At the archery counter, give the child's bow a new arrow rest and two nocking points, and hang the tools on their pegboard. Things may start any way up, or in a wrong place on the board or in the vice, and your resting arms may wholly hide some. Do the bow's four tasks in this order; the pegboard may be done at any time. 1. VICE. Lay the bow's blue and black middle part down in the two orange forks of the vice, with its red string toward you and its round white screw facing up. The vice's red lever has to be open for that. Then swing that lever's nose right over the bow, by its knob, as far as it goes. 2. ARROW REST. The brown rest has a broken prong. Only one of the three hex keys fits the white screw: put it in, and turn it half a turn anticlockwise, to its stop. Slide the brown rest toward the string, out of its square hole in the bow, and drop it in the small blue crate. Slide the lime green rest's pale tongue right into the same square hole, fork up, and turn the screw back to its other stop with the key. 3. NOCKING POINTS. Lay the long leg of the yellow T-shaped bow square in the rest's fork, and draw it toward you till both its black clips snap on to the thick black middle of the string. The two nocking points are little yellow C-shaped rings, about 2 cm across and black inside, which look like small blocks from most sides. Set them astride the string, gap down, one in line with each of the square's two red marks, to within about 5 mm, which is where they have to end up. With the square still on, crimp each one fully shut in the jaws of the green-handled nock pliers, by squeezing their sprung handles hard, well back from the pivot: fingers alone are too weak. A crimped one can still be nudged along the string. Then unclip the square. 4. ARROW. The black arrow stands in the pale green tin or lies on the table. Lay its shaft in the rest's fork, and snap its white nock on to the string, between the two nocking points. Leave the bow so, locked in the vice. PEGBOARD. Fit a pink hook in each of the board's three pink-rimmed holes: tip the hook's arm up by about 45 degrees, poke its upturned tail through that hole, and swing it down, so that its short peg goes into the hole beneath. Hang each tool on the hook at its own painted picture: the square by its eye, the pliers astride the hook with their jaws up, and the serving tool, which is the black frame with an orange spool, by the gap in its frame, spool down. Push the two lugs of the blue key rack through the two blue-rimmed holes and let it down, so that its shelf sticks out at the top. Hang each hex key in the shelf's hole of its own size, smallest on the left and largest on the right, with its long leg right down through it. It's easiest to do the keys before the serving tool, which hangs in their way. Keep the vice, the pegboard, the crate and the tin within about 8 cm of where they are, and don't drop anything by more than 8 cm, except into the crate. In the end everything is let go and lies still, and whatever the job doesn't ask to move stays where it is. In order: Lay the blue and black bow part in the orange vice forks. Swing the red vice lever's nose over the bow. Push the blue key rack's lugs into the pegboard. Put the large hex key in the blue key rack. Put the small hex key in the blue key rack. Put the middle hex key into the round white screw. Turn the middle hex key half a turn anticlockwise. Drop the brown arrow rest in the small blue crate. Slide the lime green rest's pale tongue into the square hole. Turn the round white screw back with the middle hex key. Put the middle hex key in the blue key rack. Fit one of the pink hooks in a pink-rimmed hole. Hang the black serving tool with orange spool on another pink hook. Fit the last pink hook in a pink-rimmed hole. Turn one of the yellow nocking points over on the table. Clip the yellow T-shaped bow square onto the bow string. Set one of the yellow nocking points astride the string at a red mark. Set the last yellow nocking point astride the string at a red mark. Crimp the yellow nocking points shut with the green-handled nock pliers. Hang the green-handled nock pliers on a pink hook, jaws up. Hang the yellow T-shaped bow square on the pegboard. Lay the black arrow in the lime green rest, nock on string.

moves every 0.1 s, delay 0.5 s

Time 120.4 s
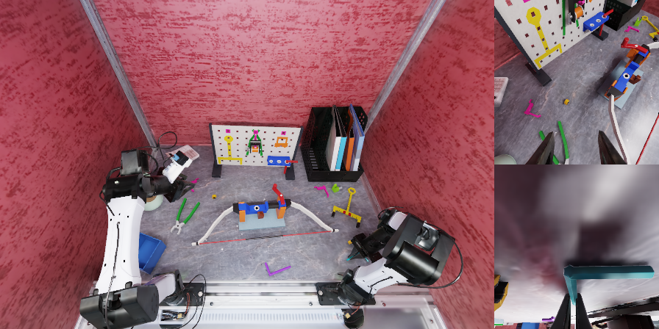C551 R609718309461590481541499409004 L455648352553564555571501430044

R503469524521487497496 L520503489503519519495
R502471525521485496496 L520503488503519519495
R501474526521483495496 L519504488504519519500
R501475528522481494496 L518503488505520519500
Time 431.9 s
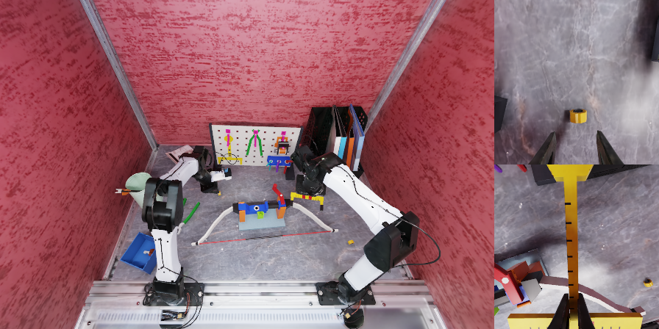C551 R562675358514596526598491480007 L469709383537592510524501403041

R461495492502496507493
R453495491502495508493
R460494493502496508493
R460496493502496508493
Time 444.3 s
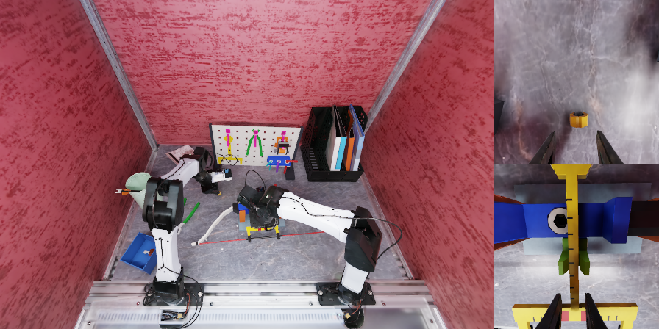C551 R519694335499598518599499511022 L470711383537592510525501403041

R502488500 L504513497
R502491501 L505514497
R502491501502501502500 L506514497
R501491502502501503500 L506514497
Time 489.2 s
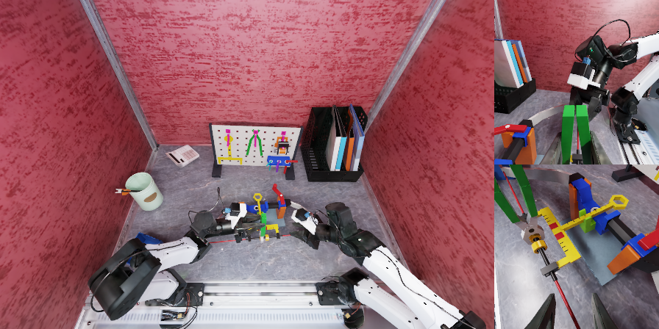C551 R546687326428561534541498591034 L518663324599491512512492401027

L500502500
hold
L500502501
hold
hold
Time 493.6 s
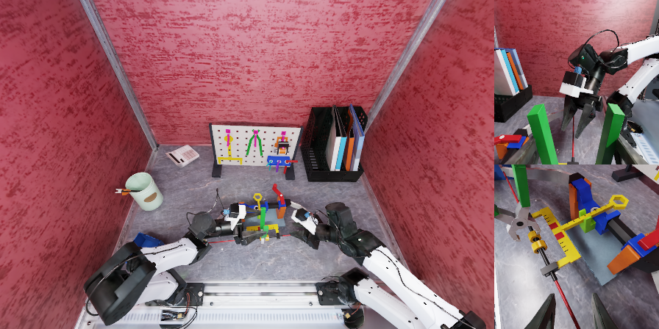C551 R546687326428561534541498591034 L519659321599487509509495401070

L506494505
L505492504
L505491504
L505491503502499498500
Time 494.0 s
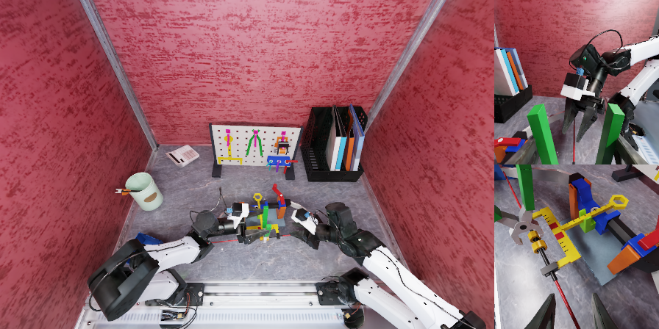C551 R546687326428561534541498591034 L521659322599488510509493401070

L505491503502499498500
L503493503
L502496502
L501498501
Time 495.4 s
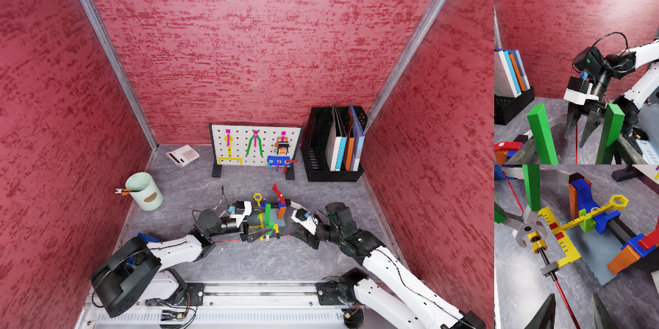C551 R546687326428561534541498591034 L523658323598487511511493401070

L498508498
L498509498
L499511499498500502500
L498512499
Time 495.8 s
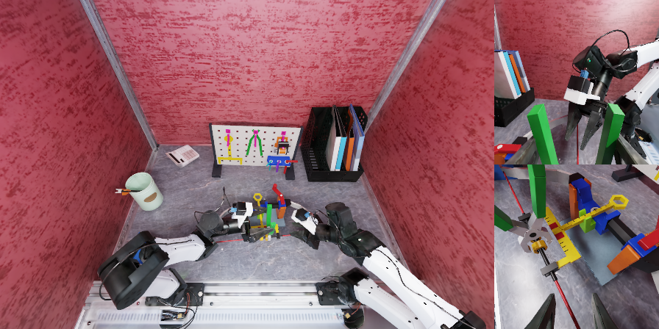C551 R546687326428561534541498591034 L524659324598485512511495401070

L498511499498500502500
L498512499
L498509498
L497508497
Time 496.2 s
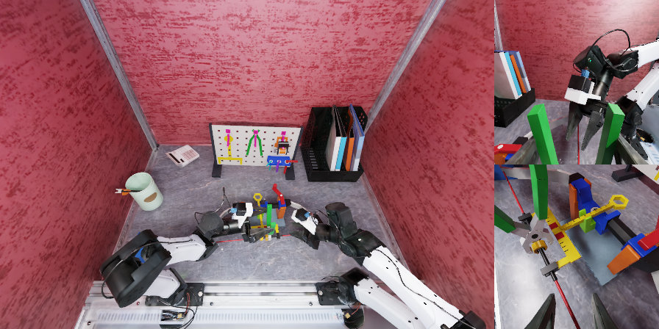C551 R546687326428561534541498591034 L524660324598485512512494401070

L497505497
L497505497
L497505497
L497505497
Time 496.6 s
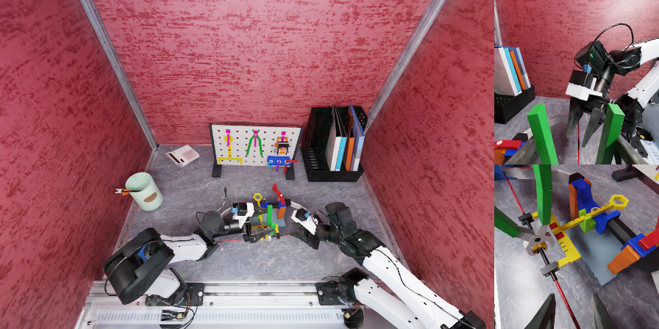C551 R546687326428561534541498591034 L525662325598486513512493401070

L497504497
L498503498
hold
hold
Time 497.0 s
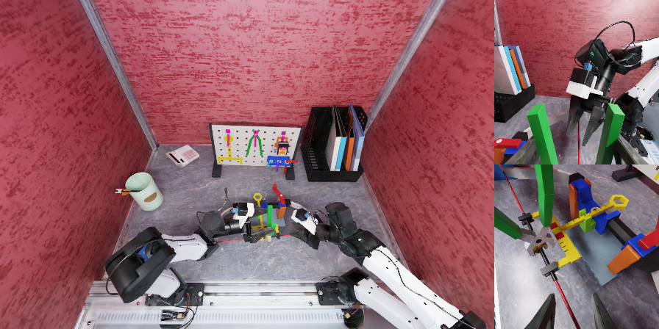C551 R546687326428561534541498591034 L525662325598486513512493401070

hold
hold
hold
L500500500
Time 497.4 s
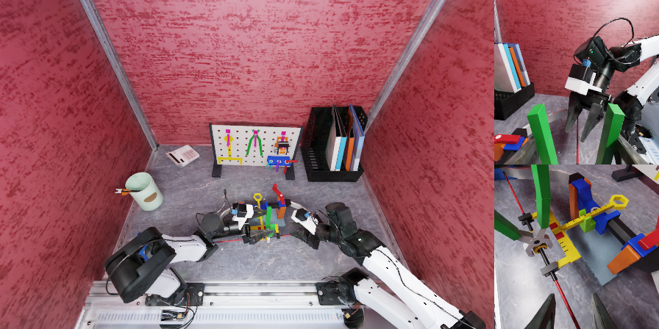C551 R546687326428561534541498591034 L524664324598487513512492401070

L501499500
L501499500500500500460
L501499500500500500460
L501499500500500500460
L501500500500500500463
L501502500499500501472
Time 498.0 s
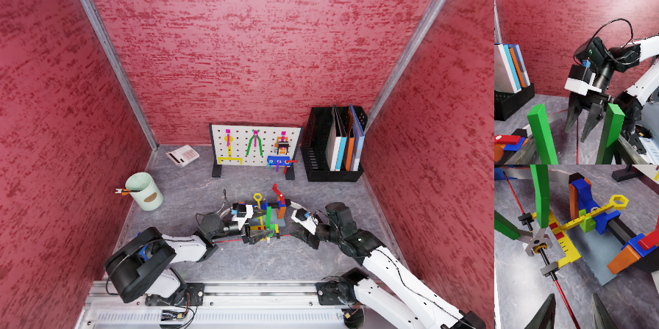C551 R546687326428561534541498591034 L524664324598487513512493401070

L501502500499500501474
L501502500499500501474
L500502500499500501474
hold
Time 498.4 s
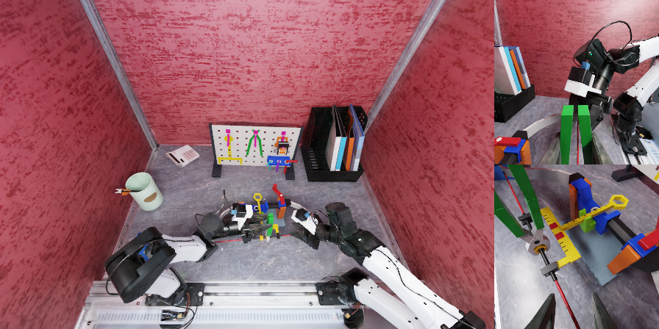C551 R546687326428561534541498591034 L524663324598485513512494401028

L500502500
hold
hold
hold
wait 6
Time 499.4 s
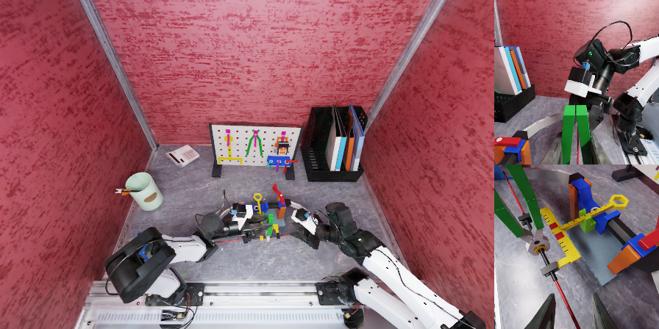C551 R546687326428561534541498591034 L524663324598486513512493401027

R498491503508500501500 L500501500500500500540
R496482507516500502500 L500501500499500500540
R495474511523500504500 L500500500500500500533
R495471513526500505500 L500495499
R495471515527501504500 L499493499503500497500
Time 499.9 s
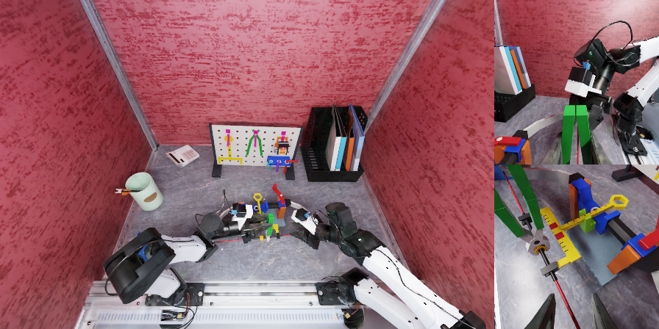C551 R546687326428561534541498591034 L524663324598486513512493401027

R495469515528501504500 L499492499503500497500
R494467515529501504500 L498488498504500496500
R495466516529501505500 L497485497504500496500
R495465516530501505495 L496482496505500495500
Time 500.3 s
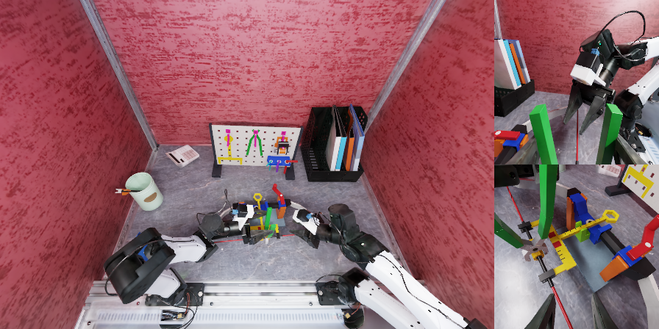C551 R546682327427554541542488590034 L524665324598489513512491401069

R496463516530501506495 L495479495506500494500
R495461514531501506500 L496479496504500495500
R495459513531501506500 L497479497503500495500
R495459513532501506500 L501480504495500498500
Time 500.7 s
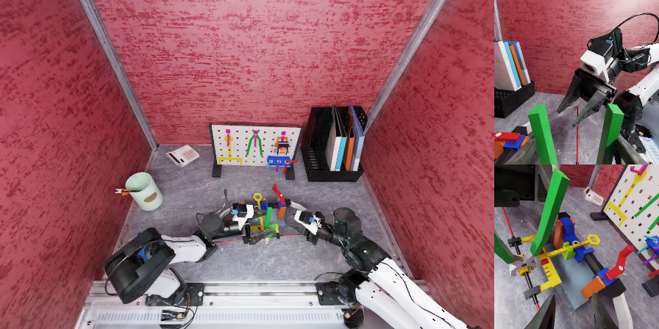C551 R544675330425539552542468585034 L524664324598488513512492401070

R496459513532501506500 L505483512487500501500
R496460512531502506500 L507485518480499504500
R497457511532502507500 L506488521476499506500
R499464507525502506500 L504494521472498509500
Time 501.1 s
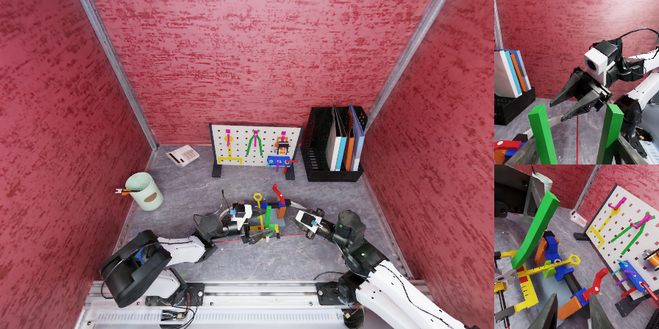C551 R543667334423521560544450575030 L523660323598484513512495401070

R502473503518502505500 L501498522471498510500
R502481499511501503500 L500499521470498510500
R503486498508501503500 L499500520470499510500
R503491499505501502500 L498498519470499510500
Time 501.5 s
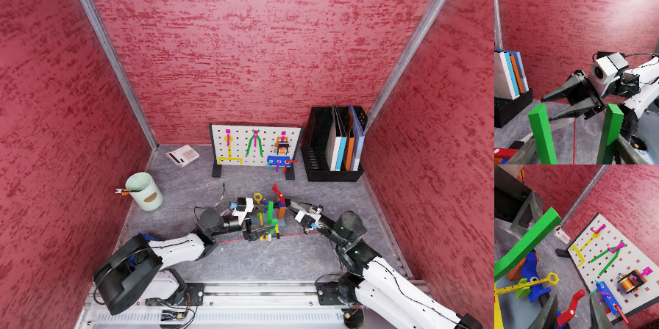C551 R541659338422502562546435560030 L525655325598485513511486402070

R502493499504501501500 L498495518470500510500
R502495500503501501500 L498492518470500509500
R502498500 L498492517470501508500
L499495518469501509500
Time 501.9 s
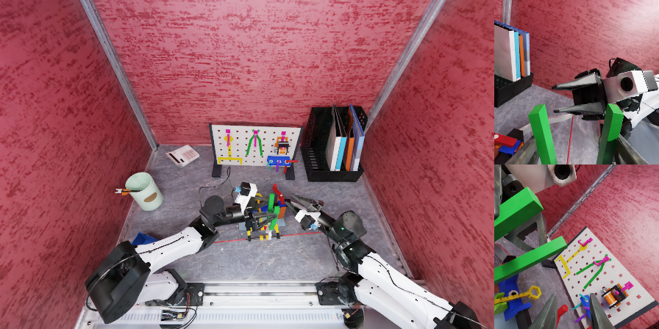C551 R540654339422491562548428551030 L526652331598496518515463408070

L500498518468501509500
L500498517468501509500
L499496515468501508500
L499497513468500508500
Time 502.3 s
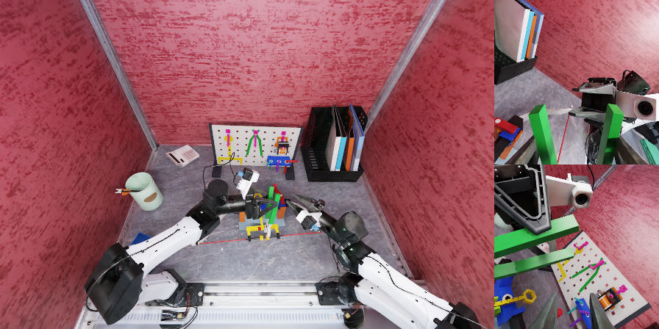C551 R540651339422488562549427548030 L526649338598508518520442421070

L500499512468500507500
L501501509468500507500
L501503508468500507500
L501504506469500508500
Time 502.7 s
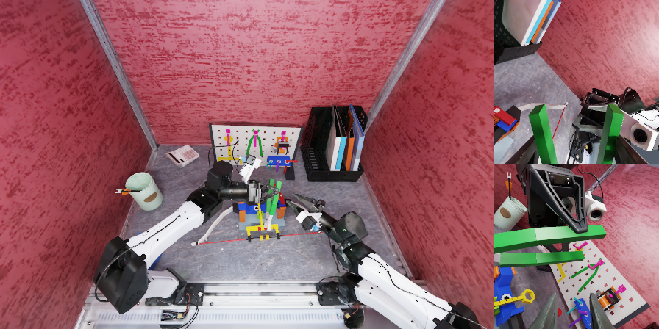C551 R540652339422487562549427547030 L527645345597519515524424439070

L502505504469500508500
L504506502469501508500
L505508500468501508500
L506509499468502508500
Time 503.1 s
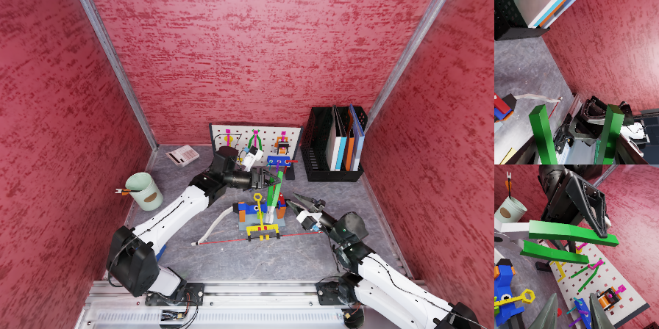C551 R540651339422487562550427547030 L528643350595528510530412462070

L507510497467502508500
L508508496469502507500
L508507494471503506500
L506505493475503505500
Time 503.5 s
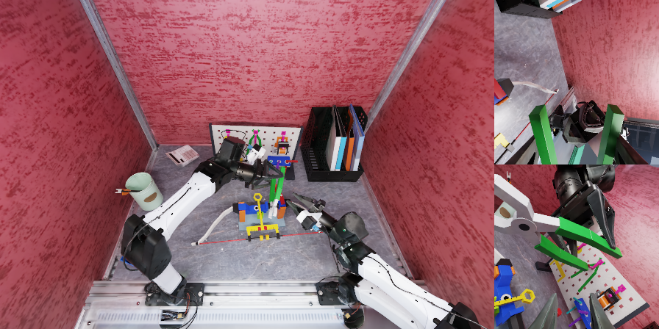C551 R540651339423487562550427547030 L530644353593536502536408486070

L506503492478503504500
L506502491479503503500
L507501491480503502500
L508502492481504502500
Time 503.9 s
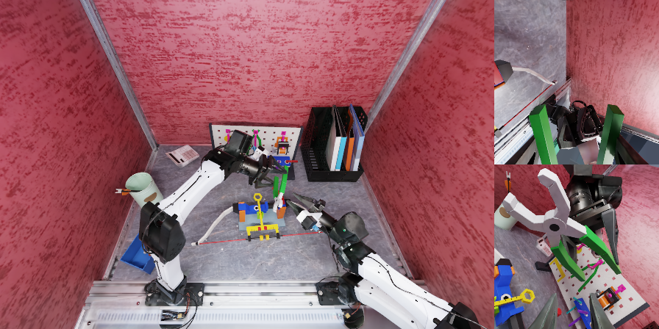C551 R540651339423487562550427547030 L534647356590542492543410510070

L506502492483503502500
L504501492487503501500
L501500490490503501500
L500497491492503500500
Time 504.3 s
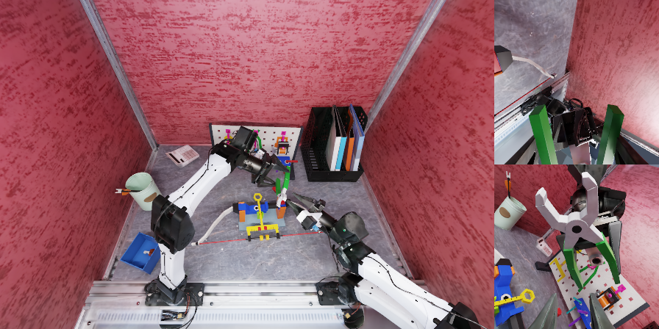C551 R540651339423487562550427547030 L536648357589543484546414524070

L500497492493502499500
L500499492494502499500
L500500494495502500500
L500501495496502500500
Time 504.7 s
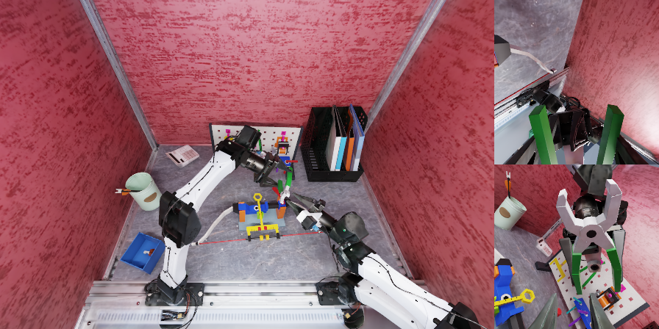C551 R540651339423487562550427547030 L538649357588543479548418532070

L500501497
hold
hold
hold
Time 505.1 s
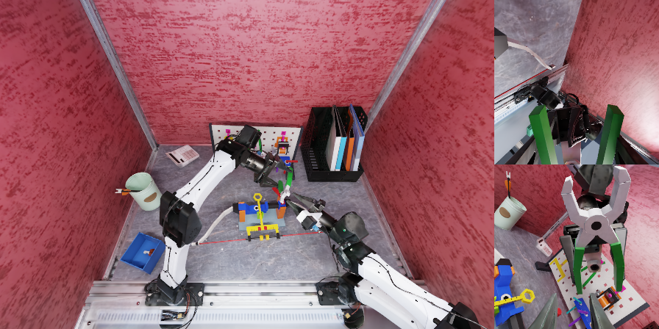C551 R540651339423487562550427547030 L538648356588542477548419534070

hold
hold
hold
hold
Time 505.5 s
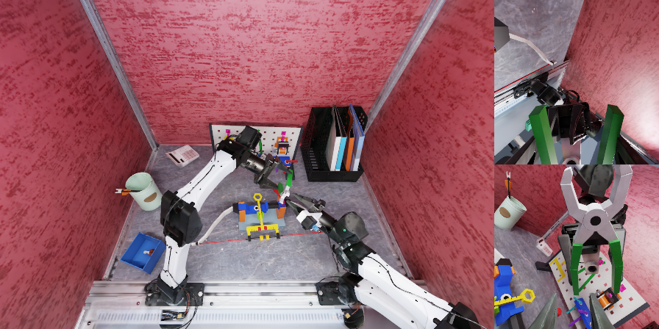C551 R540652339423487562550427547030 L538649355587541474548421537070

hold
R492498504499502499500
R486496508497504499500
R487494508498504499500
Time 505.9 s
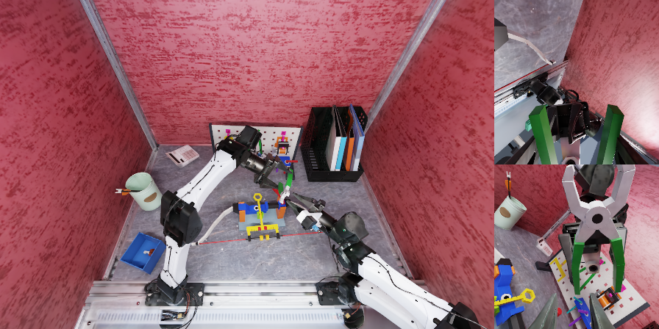C551 R540652339423487562550427547030 L538648355587541474548420537070

R488490511500504499500
R491488512501504500500
R490486508502502501500
R490485507503501501500
R491484506504500502500
R491482506505500502500
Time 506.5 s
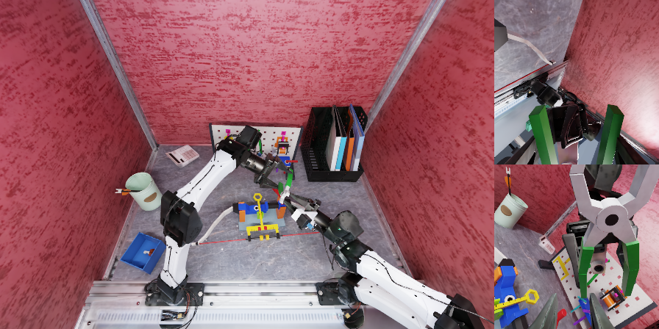C551 R537653341424492564550428549030 L538648355587541474548420536070

R492480504506500502500
R491478503506499503500
R491478504506499503500
R491480504506499503500
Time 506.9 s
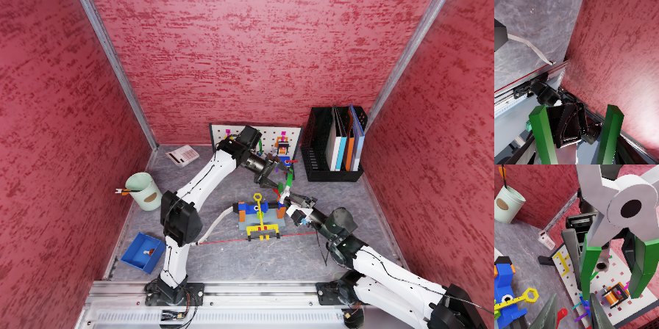C551 R535655344426495567550429550030 L538648355587541474548420536070

R493480502506499503500
R493479499506498503500
R494478499507498503500
R494478499506498503500
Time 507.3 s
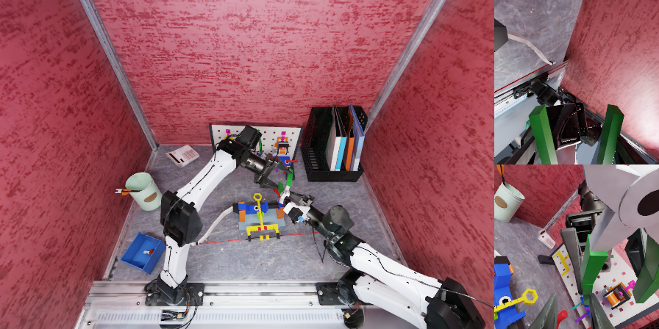C551 R534655345426496567549429550030 L538648355587541474548420536070

R494478499506498503500
R495480498506498503493
R497485498505499502493
R499497498
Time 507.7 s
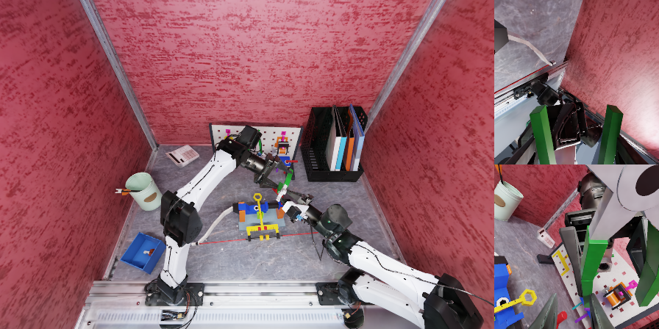C551 R533655346427496568550429550030 L538648355587541475548420536070

R499504499
R500505500
R500505500
R500505500499500500476
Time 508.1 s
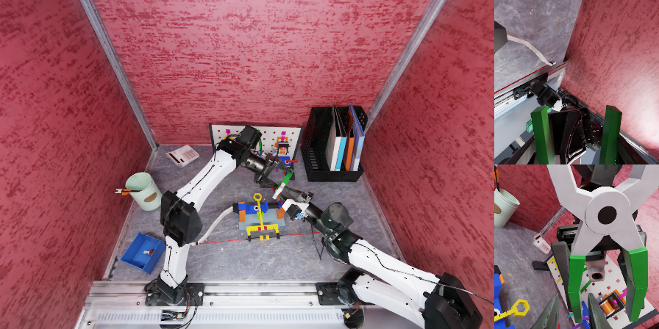C551 R532650346426491567551428547025 L538648355588541475548420536070

R500505500499500500476
R502503501499501500492
R502503501499501500492
R502503501498500500492
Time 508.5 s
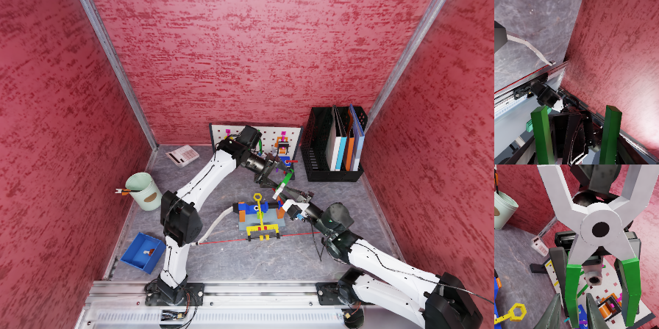C551 R532649346426489566551427546024 L538648355588541475548420536070

R502504501
R501503501
R500503500
R500503500
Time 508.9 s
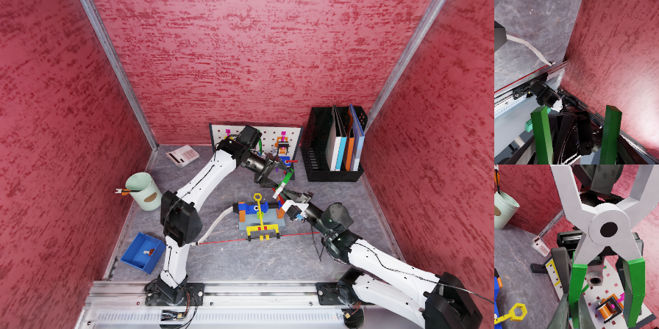C551 R531649346425490566551427546008 L538648355588541475548420536070

R500503500
R500503500
R500503500
R500503500
R500503500
R500502500
R500502500
R500502500
R500502500
R500502500
R500502500
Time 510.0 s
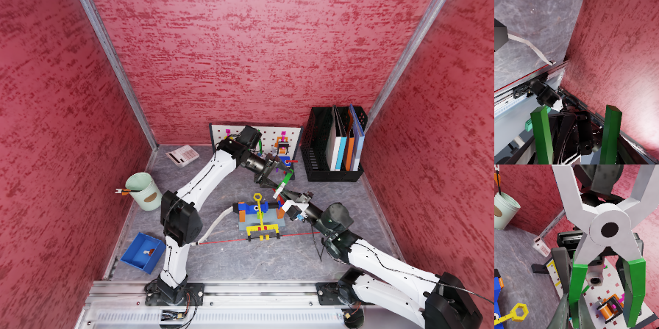C551 R531649346425490565551427547008 L538648355587541474548421537070

R500502500 L501500500501500500520
L501500500501500500520
L500500500500499500510
R501493500504501501492
R501492500505501501492
R501491500505501501492 L500496501
R501490500505501501492 L500495501
R500491500505501501492 L499496500
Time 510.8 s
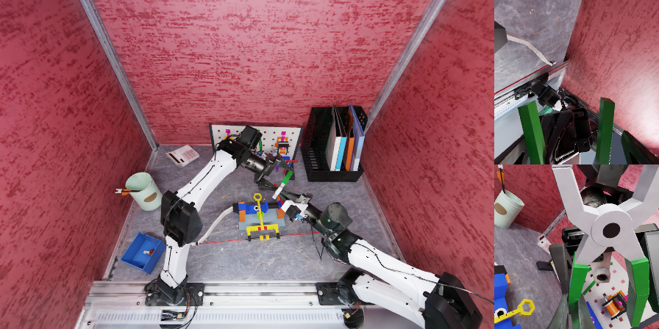C551 R531652346425494565550429550008 L538649355587541474548419535089

R500492500504501501492 L499496500
R500494500 L499497500
R500497500 L499497499
L499497499
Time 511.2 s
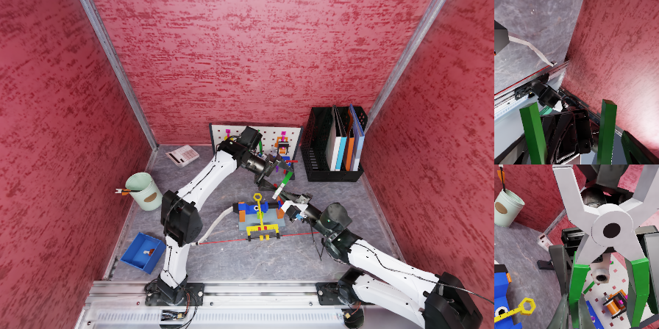C551 R531652346425494566549429550008 L538650355587541474548420536089

L499497499
L499498500
hold
hold
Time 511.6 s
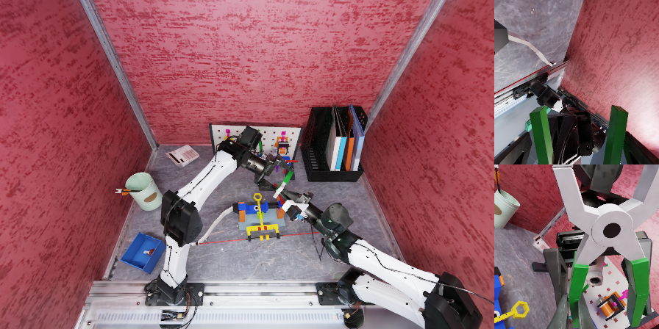C551 R532650346426491566551428547008 L538649355588541474548420537089

hold
L497500502
L494499503
L491498503
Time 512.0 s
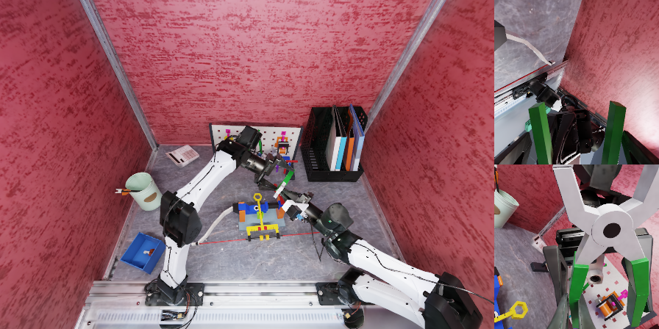C551 R532650346426490567551427546008 L538648355588541475548420537089

L491496503
L485493506
L481490507
L473491508502501501500
L467493507503502502500
L464501504509504505500
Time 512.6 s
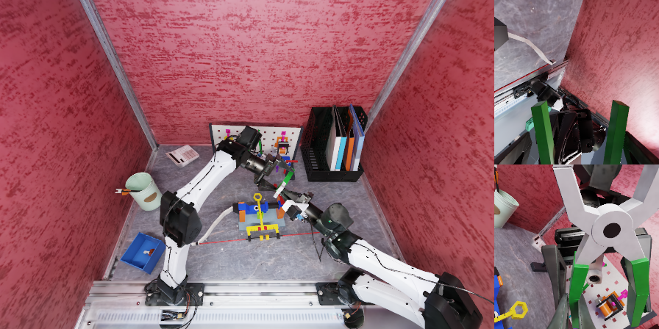C551 R532650346426490567551427546008 L538649355587541474548420537089

L463513500512505508500
R500490501 L462520498515505511500
R500480501 L461519497519505511500
R497476509494502503492 L458513495522505511500
